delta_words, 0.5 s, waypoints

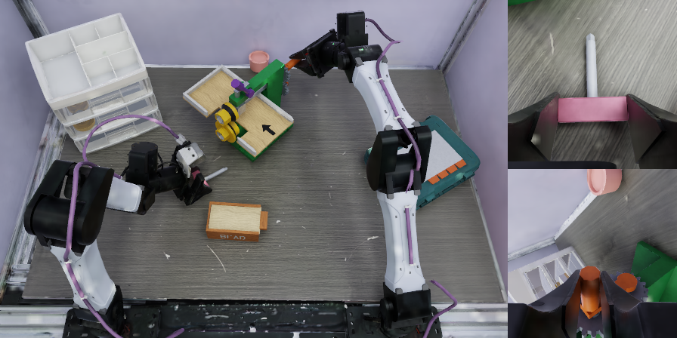R 116 809 780, -45 60 66, 43 80 -42, 18. L -128 961 510, 77 45 47, 52 0 -85, 64. Camera 980, 0 87 49, 100 0 0

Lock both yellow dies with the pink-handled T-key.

R right 0 close 15 L left 14 up 85 near 6 tipnear 12 ccw 5 tipright 8 close 13
